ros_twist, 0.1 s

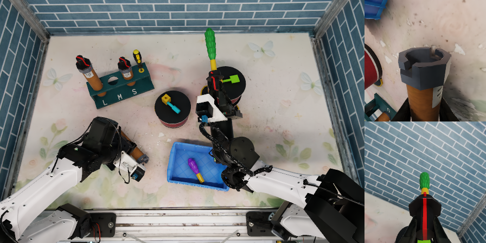R 335 -98 275, 97 9 23, -4 -87 49, 20. L 232 167 43, 32 -34 -88, -63 62 -47, 37. Camera 10 -12 845, 37 1 -93, 0 -100 -1

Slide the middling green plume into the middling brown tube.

right_twist: {linear: {x: 0.014, y: -0.004, z: -0.020}, angular: {x: -0.14, y: 0.02, z: 0.35}}
right_gripper: {position: 0.008}
left_twist: {linear: {x: 0.061, y: -0.021, z: 0.051}, angular: {x: -0.21, y: -0.21, z: 0.07}}
left_gripper: {position: 0.026}
